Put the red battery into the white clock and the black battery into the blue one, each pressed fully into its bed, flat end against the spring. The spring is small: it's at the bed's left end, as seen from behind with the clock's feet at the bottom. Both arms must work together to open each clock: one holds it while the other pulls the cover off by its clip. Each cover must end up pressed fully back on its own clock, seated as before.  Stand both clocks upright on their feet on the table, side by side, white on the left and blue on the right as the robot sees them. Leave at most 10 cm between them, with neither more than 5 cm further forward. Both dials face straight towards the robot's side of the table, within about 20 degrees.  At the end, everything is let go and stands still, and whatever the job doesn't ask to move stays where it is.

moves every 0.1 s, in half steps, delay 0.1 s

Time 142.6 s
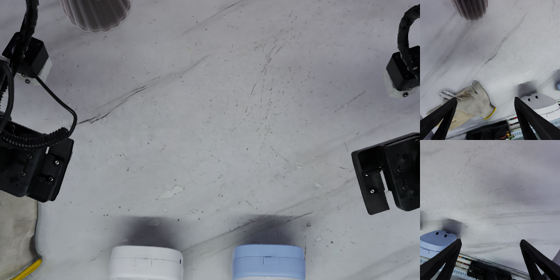C579 R556659276491597524595501531094 L451658280509597524593500462094

R501496498
R501496498
hold
hold
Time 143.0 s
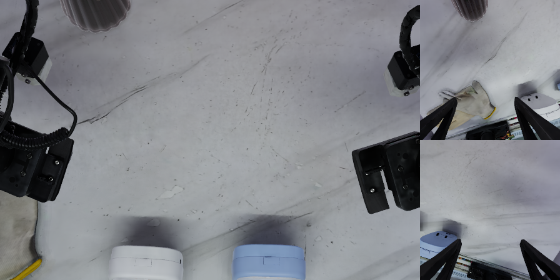C579 R556658276490596525595501531094 L451658280509597524593500462094

hold
hold
hold
hold
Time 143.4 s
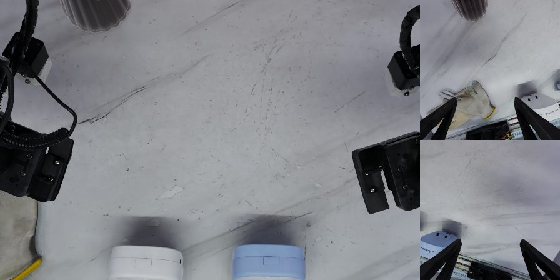C579 R556658276490596525595501531094 L451658280509597524593500462094

hold
hold
hold
hold
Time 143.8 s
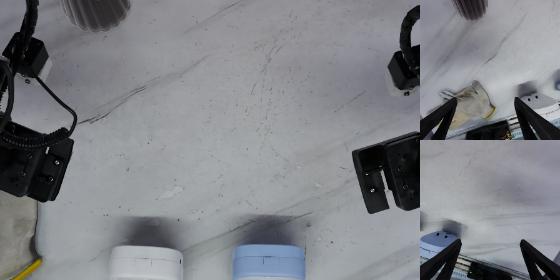C579 R556658276490596525595501531094 L451658280509597524593500462094

hold
hold
hold
hold
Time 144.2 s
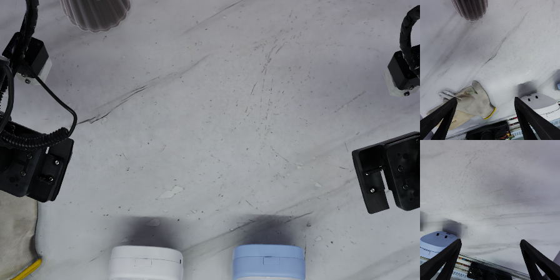C579 R556658276490596525595501531094 L451658280509597524593500462094

done
